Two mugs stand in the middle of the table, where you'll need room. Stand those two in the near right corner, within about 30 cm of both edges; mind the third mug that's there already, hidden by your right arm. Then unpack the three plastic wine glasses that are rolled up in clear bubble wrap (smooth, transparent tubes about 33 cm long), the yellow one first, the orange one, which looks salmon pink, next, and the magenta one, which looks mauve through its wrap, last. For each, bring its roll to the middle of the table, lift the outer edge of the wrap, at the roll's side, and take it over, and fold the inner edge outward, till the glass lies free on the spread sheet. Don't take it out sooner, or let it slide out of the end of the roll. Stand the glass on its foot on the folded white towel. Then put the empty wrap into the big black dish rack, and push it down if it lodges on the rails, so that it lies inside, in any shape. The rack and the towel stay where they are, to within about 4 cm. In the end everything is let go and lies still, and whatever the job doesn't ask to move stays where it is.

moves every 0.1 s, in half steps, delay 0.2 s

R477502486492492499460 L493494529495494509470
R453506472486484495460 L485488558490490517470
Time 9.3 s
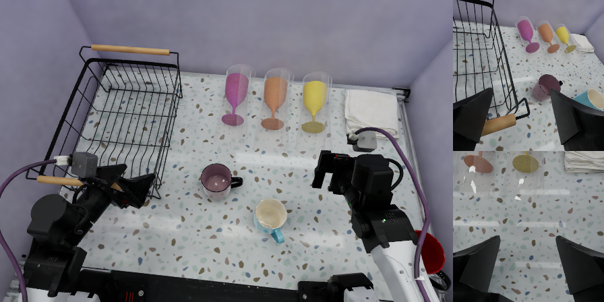C563 R573676325505558581600503492087 L450657318545515588586467462086

R438506463479478494469 L479480578488486523478
R432498460477476492500 L476462589492484527500
R438488461479480492500 L472454587497484528500
R441484465481484492500 L473450583499484530500
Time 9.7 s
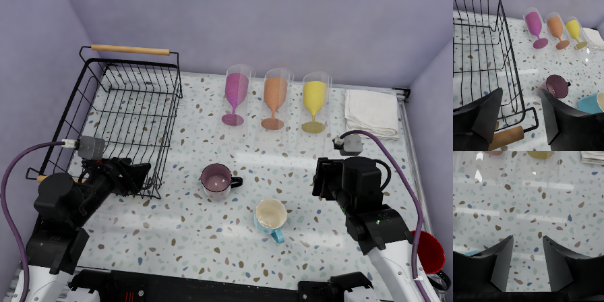C563 R564679320497566575600500504046 L448660328538529588591470470057

R440488461479484492500 L472450587497484530500
R442492461477484492500 L472458585495484533500
R444490461479484492500 L471462583493484531500
R442490461479484492500 L471462583491482533500
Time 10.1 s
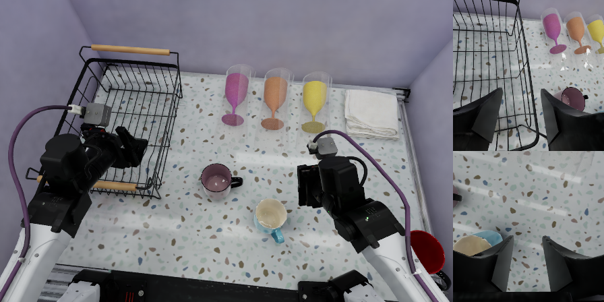C563 R553680314490575565598498518046 L444656342527538588596481479057

R440490459479484492500 L471462583491482533500
R442490461479484494500 L471464579491482533500
R438490459479484492500 L476472550494488525500
R438490459479484492500 L482480520497492516500
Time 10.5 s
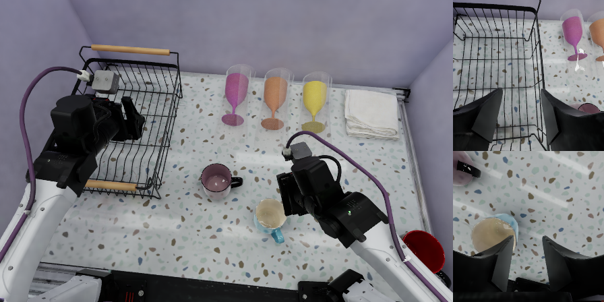C563 R542681307485583553595497532046 L441652356514547587599493487057

R438488461479484494500 L490482499501498510500
R462488475486490497500 L496476496505500506500
R470488479488494499500 L498470500506500503500
R472486478490494499500 L500468502508500503500
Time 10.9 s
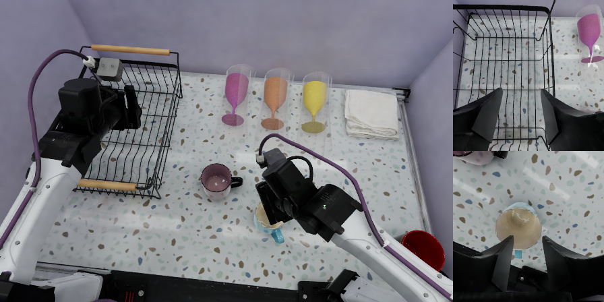C563 R533682301484589542591497542046 L439654359509552585600499491057

R464484479490492499500 L500468502508500501500
R466486481492492501500 L502474502506500501500
R472486484492494501500 L500484500
R479486488494496501500 L500490498
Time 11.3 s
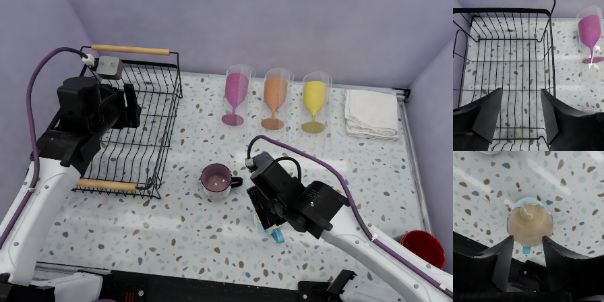C563 R529682298483592537589497546046 L439651359508550586600500491057

R477484490494496501500 L500496498
R477484490494496501500 L500498498
R477484488494494501500
R481484492
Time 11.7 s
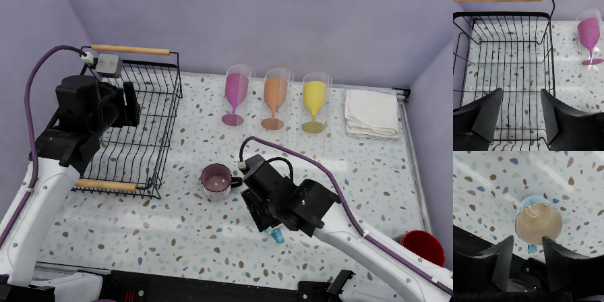C563 R527683297483593533587498549046 L439650359508549587600501491057

R485484493
R492484497
R492482499
R492482501
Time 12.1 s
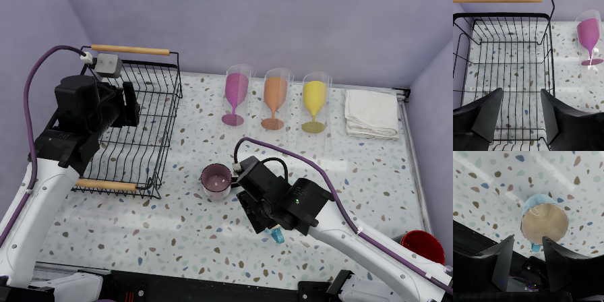C563 R526683296483594530586499551046 L439650359508549587600501491057

R492482501
R494486501
R498492498
hold
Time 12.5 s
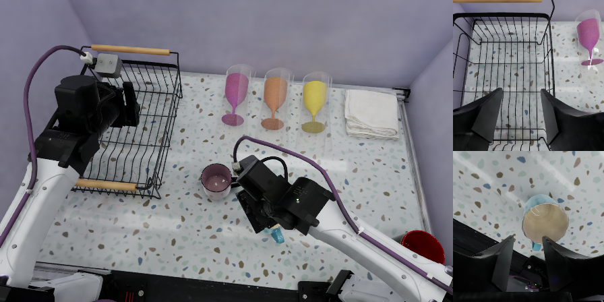C563 R524681296482593531586500551046 L439650359508549587600501491057

hold
hold
hold
hold
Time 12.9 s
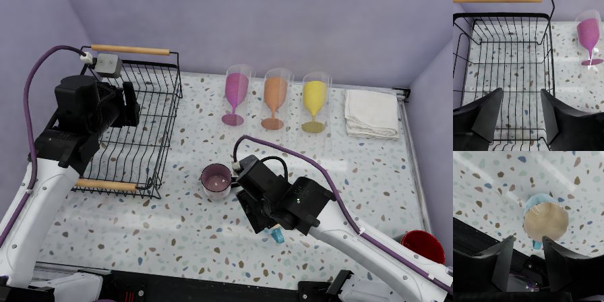C563 R525681295483594531586500551046 L439650359508549587600501491057

R496524500
R494544499
R494560497
R496562496
R496554500
R495544507
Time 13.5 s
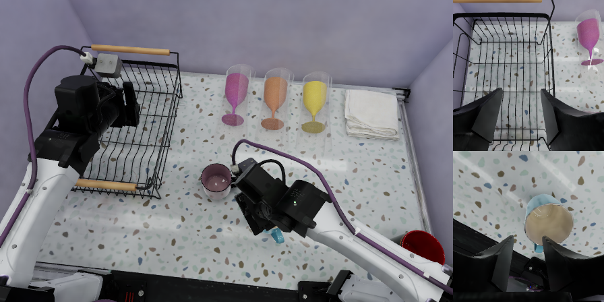C563 R525686294483594529586499551046 L439650359508549587600501491057

R497542506
R500542504
R500540504
R500538502
